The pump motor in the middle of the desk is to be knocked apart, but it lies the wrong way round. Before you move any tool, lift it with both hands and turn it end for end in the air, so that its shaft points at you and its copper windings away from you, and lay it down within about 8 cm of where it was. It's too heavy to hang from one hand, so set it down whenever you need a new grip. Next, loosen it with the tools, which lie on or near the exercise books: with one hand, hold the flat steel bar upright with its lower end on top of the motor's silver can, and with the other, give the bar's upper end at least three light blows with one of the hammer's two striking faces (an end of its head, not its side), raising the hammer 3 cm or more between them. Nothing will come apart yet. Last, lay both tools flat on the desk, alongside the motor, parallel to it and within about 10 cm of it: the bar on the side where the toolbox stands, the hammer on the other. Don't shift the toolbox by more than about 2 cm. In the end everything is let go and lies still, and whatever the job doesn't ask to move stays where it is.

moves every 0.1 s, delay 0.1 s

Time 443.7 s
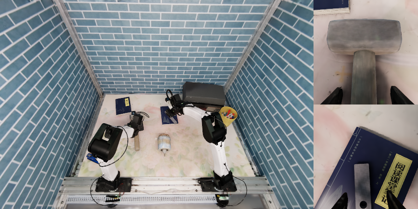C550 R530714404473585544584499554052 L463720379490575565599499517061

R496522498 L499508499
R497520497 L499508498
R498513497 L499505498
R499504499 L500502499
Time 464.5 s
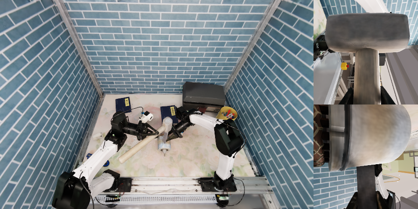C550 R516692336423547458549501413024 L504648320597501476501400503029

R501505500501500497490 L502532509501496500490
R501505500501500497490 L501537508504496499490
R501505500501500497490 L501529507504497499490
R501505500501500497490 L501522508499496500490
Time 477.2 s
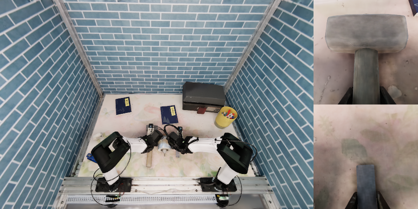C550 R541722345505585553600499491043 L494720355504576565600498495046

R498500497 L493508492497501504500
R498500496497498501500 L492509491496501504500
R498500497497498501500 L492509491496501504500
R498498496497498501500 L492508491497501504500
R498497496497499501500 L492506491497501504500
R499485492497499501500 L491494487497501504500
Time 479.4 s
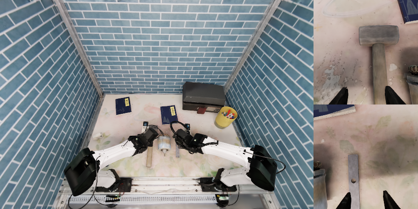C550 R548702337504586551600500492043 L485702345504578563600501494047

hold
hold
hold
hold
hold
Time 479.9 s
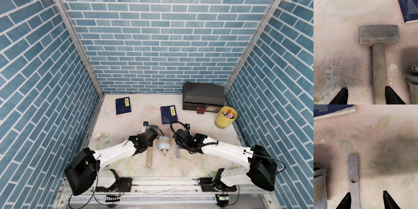C550 R548702337504586551600500492043 L485702345503578562600501494047

hold
hold
hold
hold
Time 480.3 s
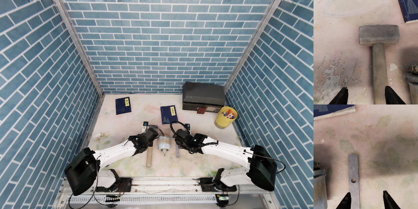C550 R548702337504586551600500492043 L485702345503578562600501494047

hold
hold
hold
hold
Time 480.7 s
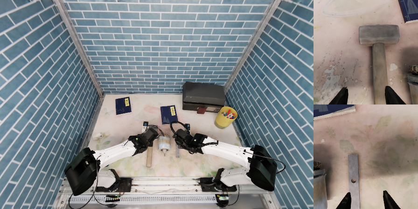C550 R548702337504586551600500492043 L485702345503578562600501494047

hold
hold
hold
hold
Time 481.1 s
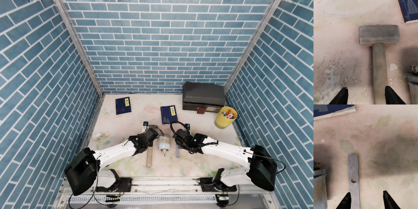C550 R548702337504586551600500492043 L485702345503578562600501494047

done
